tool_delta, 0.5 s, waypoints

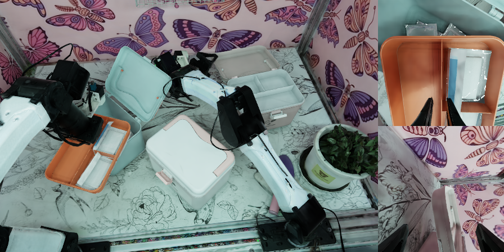R 78 682 715, 71 18 68, 23 -97 2, 85. L -260 603 370, 3 97 23, 96 4 -28, 17. Camera 782, 0 83 56, 100 0 0

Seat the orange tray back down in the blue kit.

R500500500500500500501 L492501525501499499499
